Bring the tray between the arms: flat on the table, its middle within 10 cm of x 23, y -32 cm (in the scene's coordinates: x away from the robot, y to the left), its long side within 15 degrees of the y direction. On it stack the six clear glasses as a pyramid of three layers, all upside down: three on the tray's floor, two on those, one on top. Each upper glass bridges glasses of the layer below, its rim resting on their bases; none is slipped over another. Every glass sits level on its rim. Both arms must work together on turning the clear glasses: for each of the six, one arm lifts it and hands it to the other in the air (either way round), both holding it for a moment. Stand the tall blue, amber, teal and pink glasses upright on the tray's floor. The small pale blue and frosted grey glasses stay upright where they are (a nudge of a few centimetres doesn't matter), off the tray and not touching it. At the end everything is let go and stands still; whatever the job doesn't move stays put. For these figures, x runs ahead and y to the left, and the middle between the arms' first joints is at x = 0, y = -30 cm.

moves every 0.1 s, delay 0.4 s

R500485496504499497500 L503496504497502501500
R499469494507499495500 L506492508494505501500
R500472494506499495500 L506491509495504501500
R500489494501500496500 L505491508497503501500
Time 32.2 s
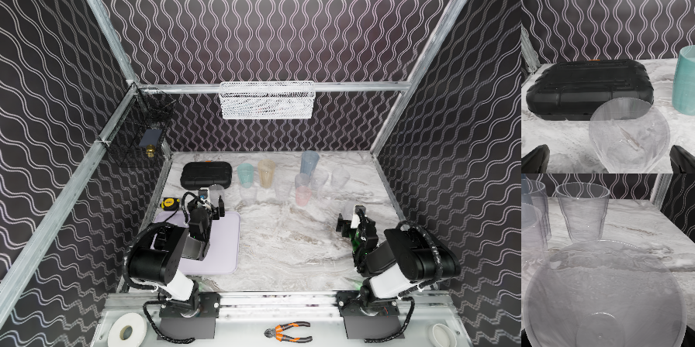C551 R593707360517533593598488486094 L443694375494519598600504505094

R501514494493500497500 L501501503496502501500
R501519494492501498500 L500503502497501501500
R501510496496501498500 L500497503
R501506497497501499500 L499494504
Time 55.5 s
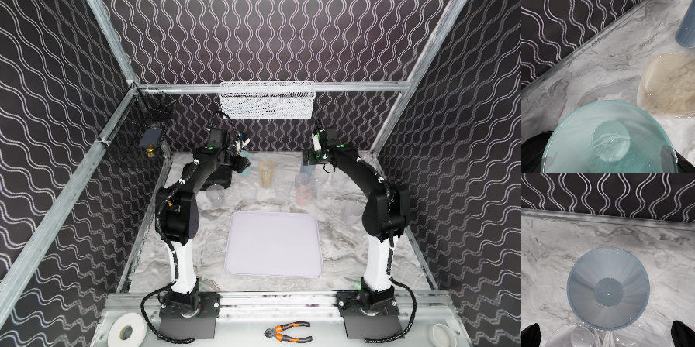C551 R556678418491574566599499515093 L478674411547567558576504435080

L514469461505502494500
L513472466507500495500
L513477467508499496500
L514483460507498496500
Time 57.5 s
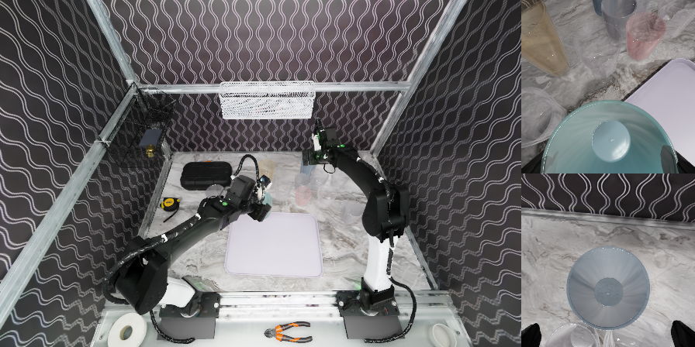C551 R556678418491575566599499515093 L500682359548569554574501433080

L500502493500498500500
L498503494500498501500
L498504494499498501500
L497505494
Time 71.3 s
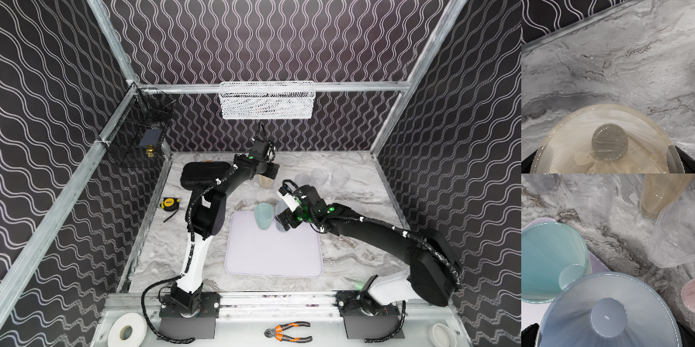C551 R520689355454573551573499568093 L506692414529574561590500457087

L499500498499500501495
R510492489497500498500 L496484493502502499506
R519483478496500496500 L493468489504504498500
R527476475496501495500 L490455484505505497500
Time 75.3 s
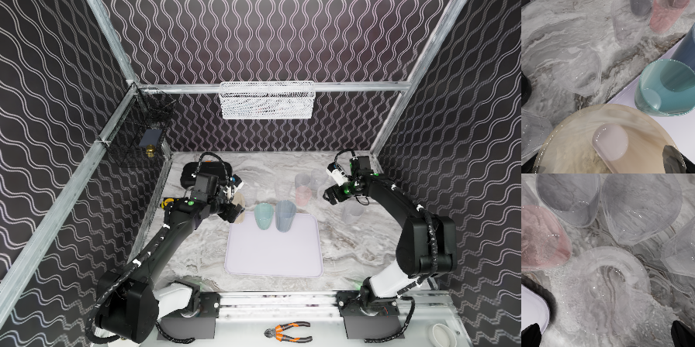C551 R572691378474585545585499552093 L474677357547571552574501433083

R501498500 L507509500500504500500
L507509500500504501500
L508507500500504500500
L507504500501504500500
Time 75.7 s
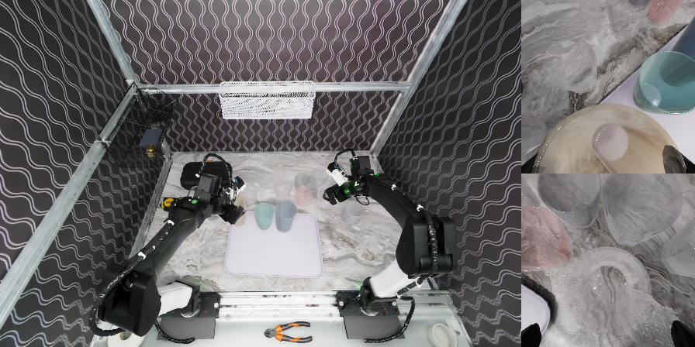C551 R572691378474585545585499552093 L475681357547574549573500431083

L506502500502503499500
L506500500502503499500
L506500500502503499500
L506500500502502499500
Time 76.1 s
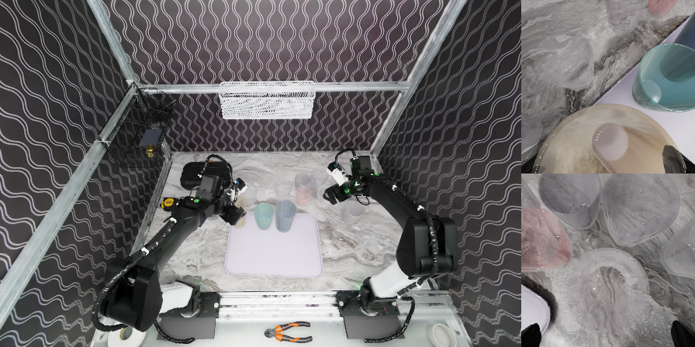C551 R572690378474585546585499552093 L475684356546576546572499430083

L506500501
L505500501
L503498502
L501498502
hold
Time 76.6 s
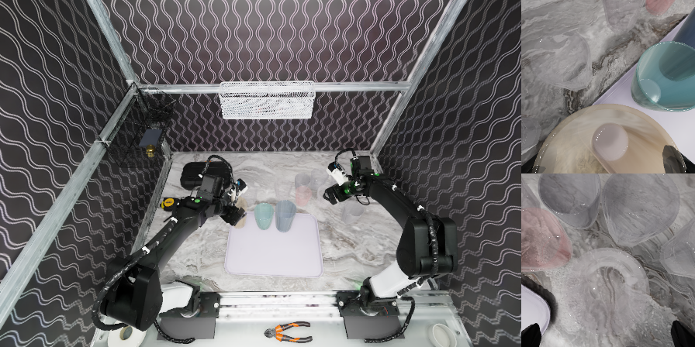C551 R572690378474585546585499552093 L476684356546576546571500429083

hold
hold
hold
R499516501 L500507500
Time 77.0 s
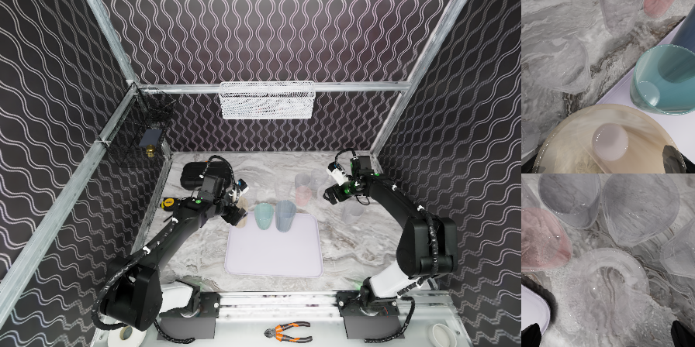C551 R572690378474585546585499552093 L477684357547575547570500429083

R497530502 L501513501
R497533501 L501513501
R493536507 L501513502
R491535516 L501513503
R488531519 L501512502
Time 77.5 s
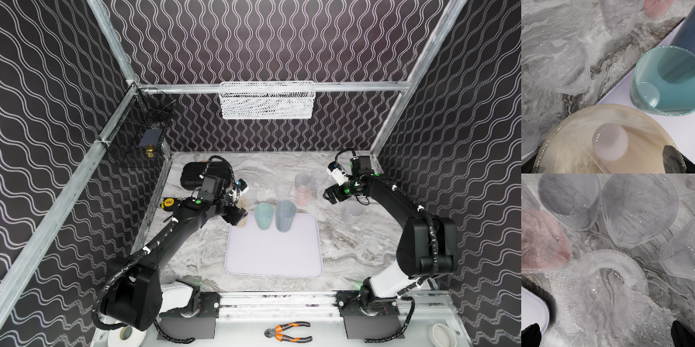C551 R572691379474584547585498552093 L477685357548574547570500429083

R486526518 L501511502
R489516513 L501506502
R493507511 L501502503
R496504507500501500495 L501501501500501500514
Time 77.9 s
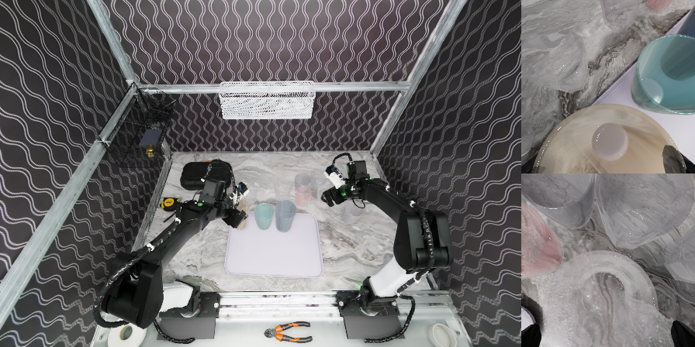C551 R572699381474584547586498552093 L477689356547575546570500429083

R496505504499500500495 L501501501500501500511
R496506503498500500492 L500502500500500500508
R496506502498500500492 L499503499
R497506501498500500492 L499504499
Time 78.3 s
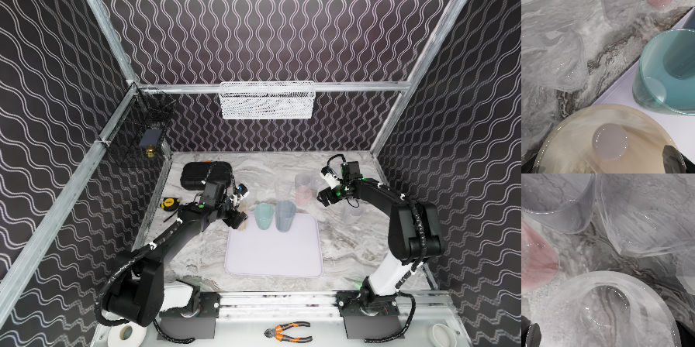C551 R570703384474585546585498552092 L477691357548574547570500428084

R498506499498500500492 L499504498
R499506498498500500495 L499504498
R499506498498500500495 L499503498
R502489493498502504506 L491493487496501502500
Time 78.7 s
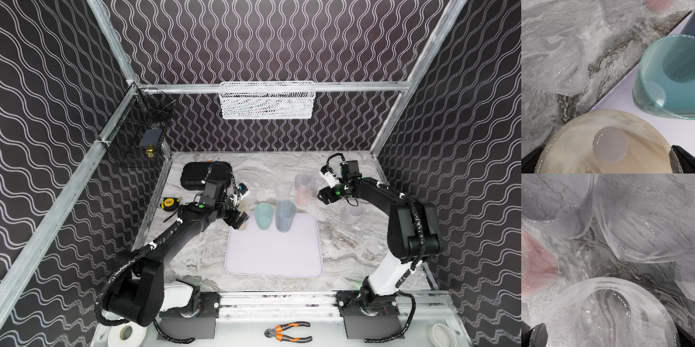C551 R569703386474584547586498552084 L478690357549573548570500428093

R504472489498504509500 L483483476495502502500
R507457483497505515500 L488465468492500496500
R508442478498506519500 L498447467492498488500
R505432480500506523500 L510443473491496481500
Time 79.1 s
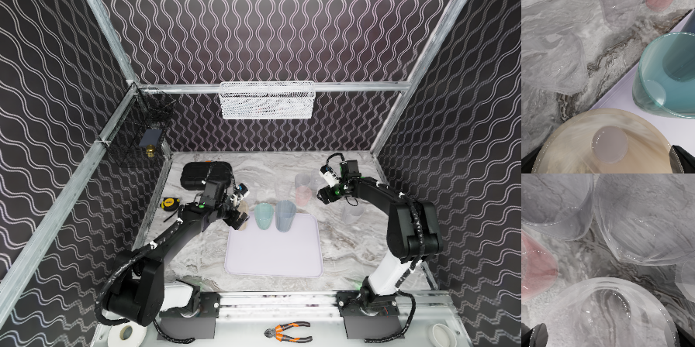C551 R569703386474584547586498551084 L477691357548574547570500428093

R497432481500505526500 L515450476488494477500
R486439481498504529500 L517460482485493475500
R479445481497504530500 L518464488485492474500
R471448482497503531500 L519463495487491473500
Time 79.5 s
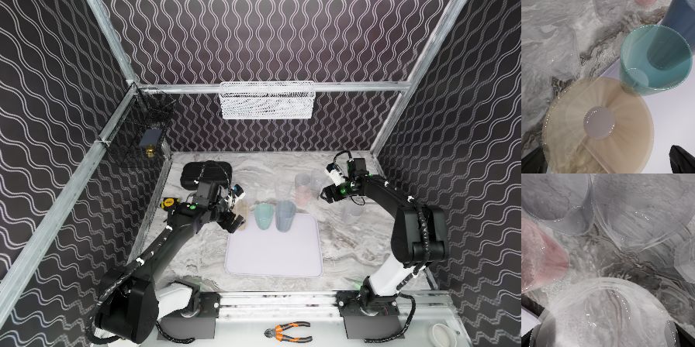C551 R571695382468583545588510546084 L475683349551574543569493428093

R466446485498503532500 L520462500488491472500
R474454490500502524500 L515466503494493478500
R473453492501502524500 L515466507495493478500
R469450494501502525500 L516467510495492477500
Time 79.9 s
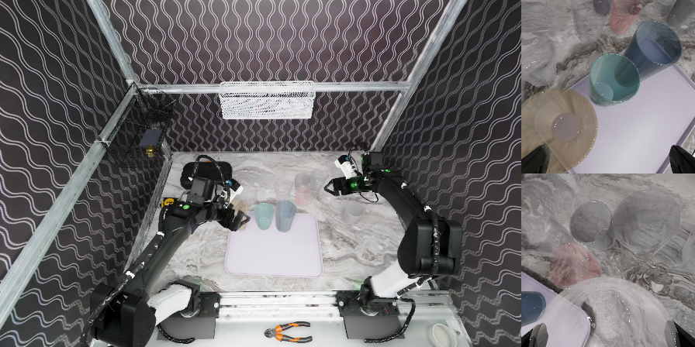C551 R570681379452575545586532539084 L480673345564567537570469435093

R473456494503501521500 L512472508496494481500
R469453494503501523500 L513474508495494480500
R467453494502502525500 L515475509494494478500
R473462494502501521500 L512479507495495482500
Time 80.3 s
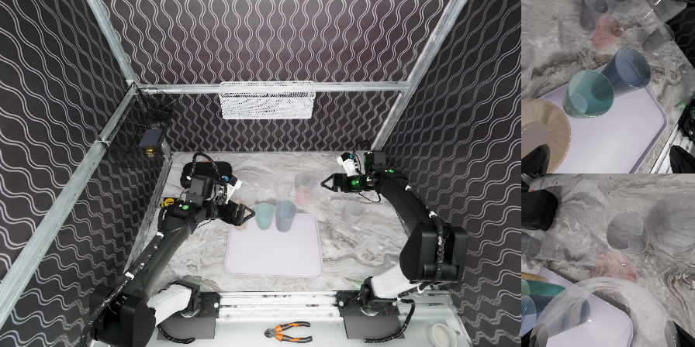C551 R562672376437564544578555531084 L485666346575556536565447446093

R470462493501501522500 L512477509495495480500
R469460493501502524500 L512473511495494478500
R462458492500502528500 L512473513493494475500
R460455491499502530500 L512472514492493474500
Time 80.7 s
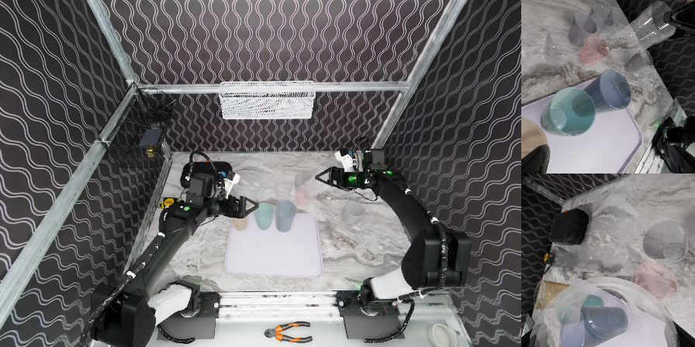C551 R555664376429553545568568528084 L488663348580546538560434454093

R460456492499503530500 L510470514491493473500
R461458492499503530500 L508470514490493473500
R462464491500504529500 L505471513489493473500
R465468493500505528500 L503473512489493474500
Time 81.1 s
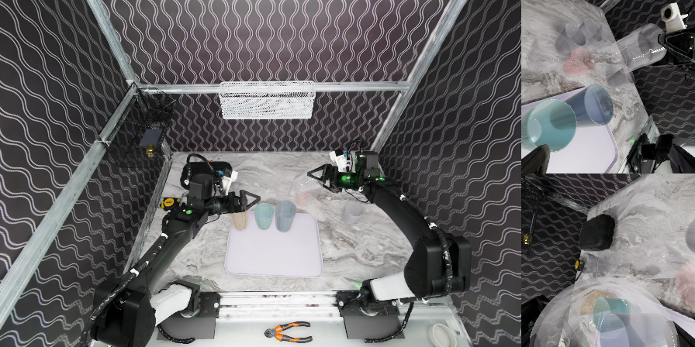C551 R545659375421541545553582520084 L491660351585534541549420464093

R479468497504506521500 L502477508493495480500
R483470499505506519500 L501480507493495482500
R485474500505506517500 L500483507493495484500
R483483497503505515500 L499487507493494485500
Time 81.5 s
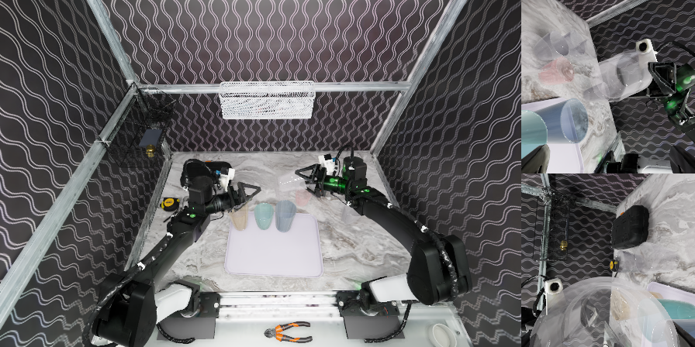C551 R531657371413524544531594510084 L493656355587519545531407479093

R489486498503504511500 L498489506495495489500
R494487500504505510500 L498492506497495491500
R497486501505505509500 L498494507498495492500
R495489499505504508500 L498498507498496493500
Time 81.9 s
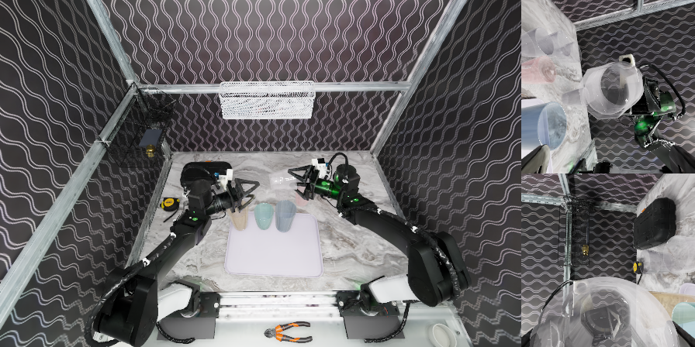C551 R523654370412512546516599505084 L493654356588510547516402491093

R495491499504503507500 L498499506498496493500
R496490499505503507500 L498497506499496494500
R497489499505503506500 L498496505500496494500
R497490498505503506500 L499495506500496494500
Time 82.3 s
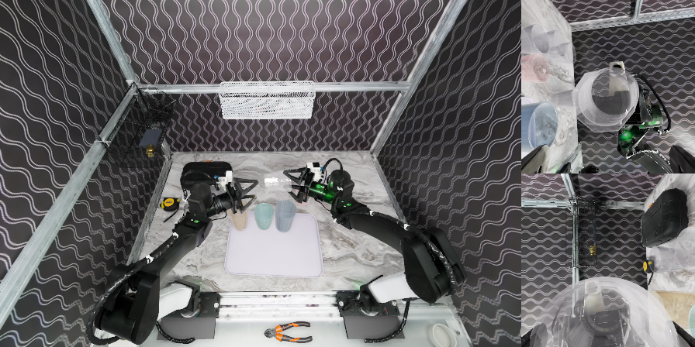C551 R519655369412507547509600502084 L493654357587506549508400497093

R499489498505503506500 L498495505500496495500
R501488498506502505500 L498494505501497496500
R503488499506502504500 L498492504502497497500
R504487499506502503500 L498492504502497498500
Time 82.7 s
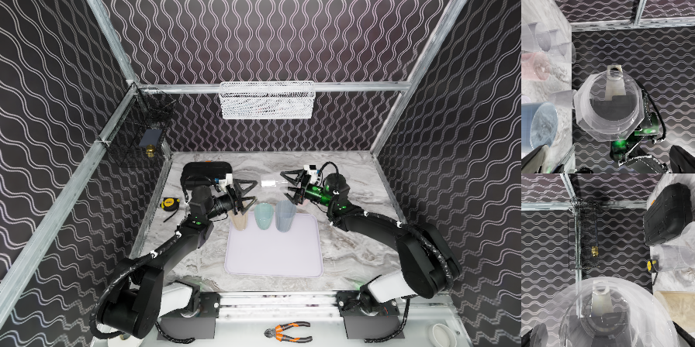C551 R517656369413504548505600499084 L493657358587504550504400502093

R504487499506502503500 L498493503502498499500
R504488499506502502500 L498494503502498499500
R503489498506501502500 L499494502502498499500
R502489498505501501500 L499494502
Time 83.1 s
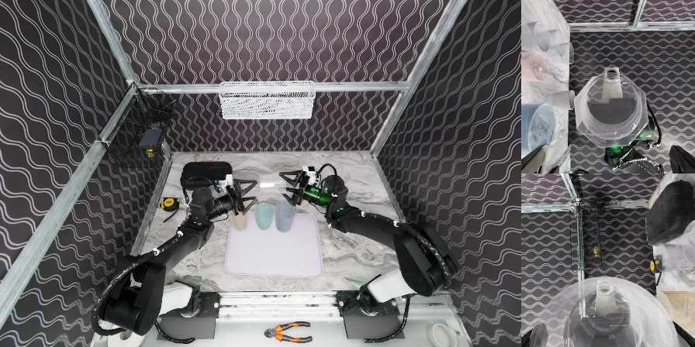C551 R516657369413503549502600499084 L493657358586503551501400504093

R502491498504500501500 L499496501
R502492498 L500496500
R501494498 L500497499
R501497499 L500497499
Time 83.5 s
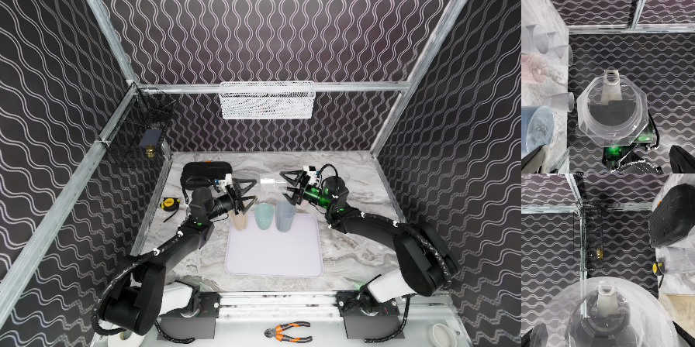C551 R516656369413500550501600501084 L493656359585502552501400503093

L500497499
L500497499
R500502500 L500498499
R500502500
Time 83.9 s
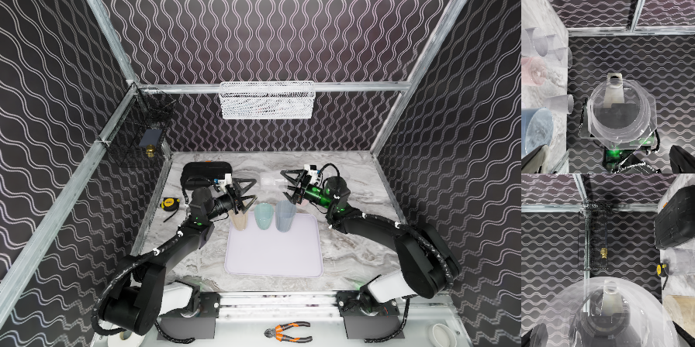C551 R516653368414498550500600504084 L492656359585502553500400503093

hold
hold
R500502501
hold
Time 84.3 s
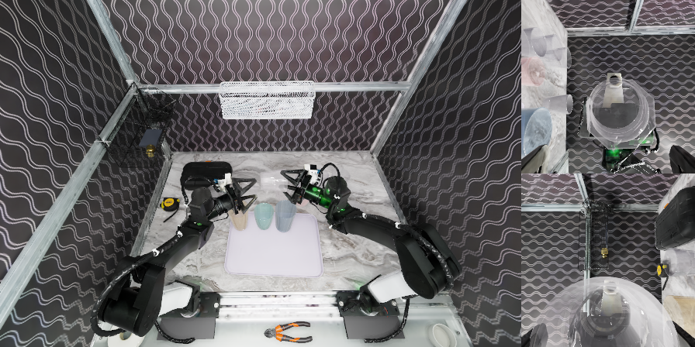C551 R516653368414498550500600505084 L492656359585501553500400502093

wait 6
L499495503
L497491505
L499491505
L501493503
L509498507
L516500511
L518500513
L517503515
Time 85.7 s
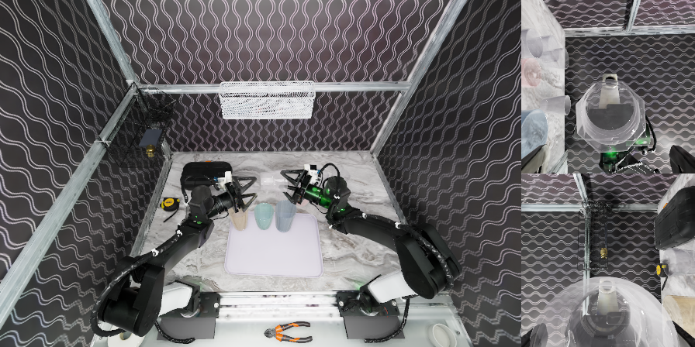C551 R516653368414498550500600504084 L493654360585500553500400501093

L513502514
L511501514
L509500512
L507500511
